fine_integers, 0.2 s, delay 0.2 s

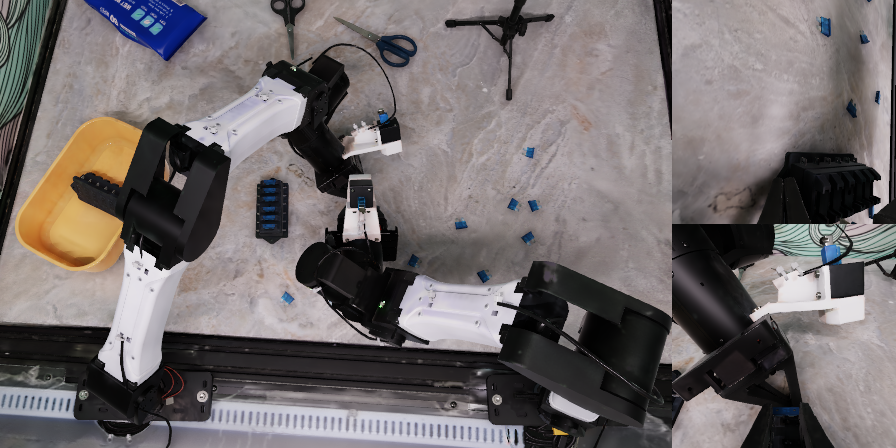R 282 -16 71, 92 2 -39, 2 -100 0, 17. L 311 -22 18, -42 -56 -71, -81 -13 58, 0. Camera -2 -5 845, 31 3 -95, 1 -100 -3
28187,-1610,7072,-26109,-252,-17279,1728,31094,-2158,1848,19162,-13805,-164,0

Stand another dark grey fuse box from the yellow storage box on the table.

28268,-1989,6921,-26313,-242,-17419,232,31069,-1025,-195,19786,-14167,-588,30
